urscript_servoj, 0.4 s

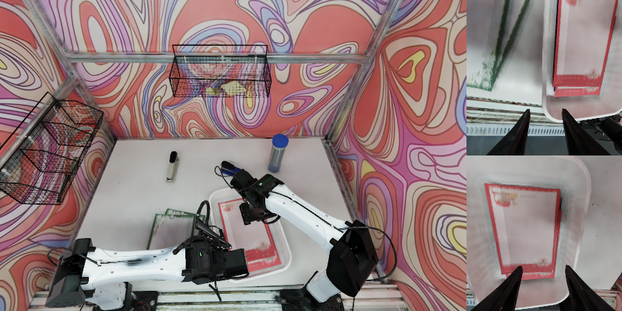R joints 40 90 75 -69 10 25, 244 -134 132, 18 -6 -98, 25 -96 11, 65. L joints -83 91 72 -61 -17 -97, 90 -3 120, 30 -12 -95, 26 -95 20, 48. Camera -99 -41 883, 64 -1 -77, -1 -100 0
servoj([0.7053, 1.5774, 1.3063, -1.2096, 0.1687, 0.4293]) # right
rq_move(73) # right
servoj([-1.4474, 1.5902, 1.2532, -1.0625, -0.2968, -1.7002]) # left
rq_move(122) # left

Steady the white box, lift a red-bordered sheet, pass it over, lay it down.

servoj([0.6919, 1.6421, 1.2512, -1.0910, 0.1732, 0.4312]) # right
rq_move(70) # right
servoj([-1.4361, 1.6019, 1.2294, -1.0334, -0.2922, -1.6866]) # left
rq_move(125) # left
